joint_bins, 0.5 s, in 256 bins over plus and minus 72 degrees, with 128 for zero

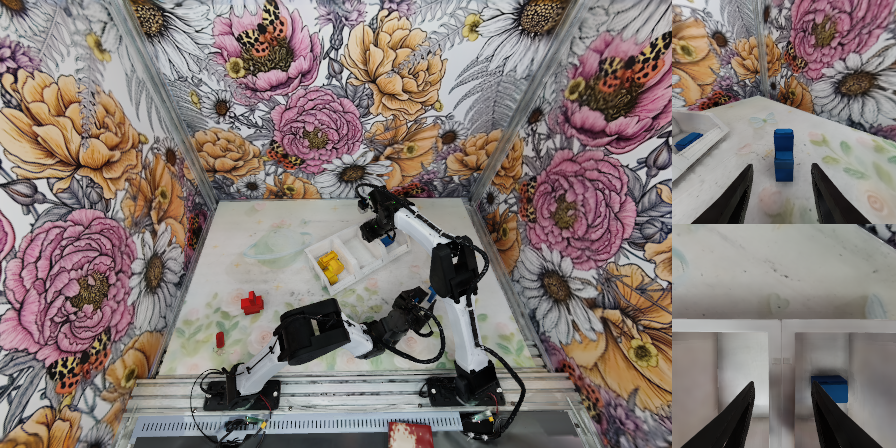R joints 22 133 116 -49 -4 -9, 501 -84 77, 34 22 -91, 53 -85 0, 56. L joints -73 129 65 61 -26 -1, 235 -221 109, 68 -74 -5, -74 -68 -2, 55. Camera -136 54 887, 65 -1 -76, -2 -100 0

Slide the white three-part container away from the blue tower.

123 107 123 108 132 138 154 128 128 128 128 128 128 154
